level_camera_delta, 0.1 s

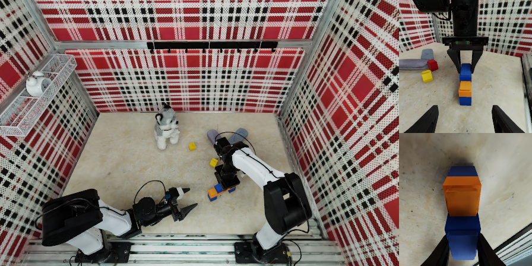R 97 806 361, -13 99 -8, 42 -2 -91, 31. L -40 766 292, 88 13 45, 45 0 -89, 66. Camera 887, 0 78 63, 100 1 0

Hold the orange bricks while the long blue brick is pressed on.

R500498499500500500539 L500500500500500500499
